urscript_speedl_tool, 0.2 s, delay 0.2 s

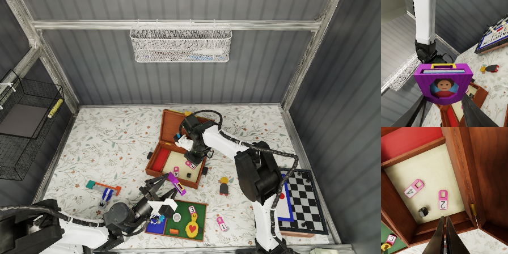R 14 821 492, -15 98 13, 61 -1 79, 7. L -69 688 322, 70 -10 70, 49 79 -37, 61. Camera 882, 0 77 63, 100 0 0

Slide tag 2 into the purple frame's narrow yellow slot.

speedl(in_tool([-0.002, -0.002, 0.001, 0.00, 0.00, 0.00]), a=5) # right
rq_move(148) # right
speedl(in_tool([0.001, 0.002, 0.000, -0.01, 0.00, 0.00]), a=5) # left
rq_move(201) # left
